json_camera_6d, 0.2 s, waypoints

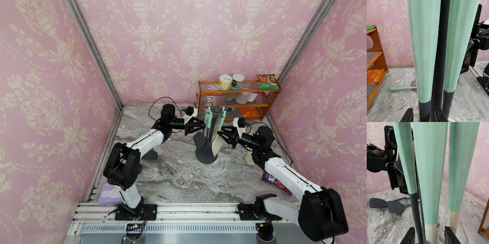R 182 42 737, -89 -34 31, 46 -67 58, 32. L 96 14 759, 100 5 5, -1 78 -62, 25. Camera 877, -1 -63 -78
{"right": {"position": [0.182, 0.042, 0.737], "rotation": [-0.009, -0.657, -0.754, 0.463, -0.671, 0.579], "gripper": 0.032}, "left": {"position": [0.096, 0.014, 0.759], "rotation": [0.070, -0.621, -0.781, -0.009, 0.782, -0.623], "gripper": 0.025}}

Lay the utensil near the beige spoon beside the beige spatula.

{"right": {"position": [0.180, 0.038, 0.734], "rotation": [-0.001, -0.647, -0.762, 0.462, -0.677, 0.574], "gripper": 0.032}, "left": {"position": [0.098, 0.010, 0.757], "rotation": [0.065, -0.612, -0.788, -0.003, 0.790, -0.613], "gripper": 0.024}}
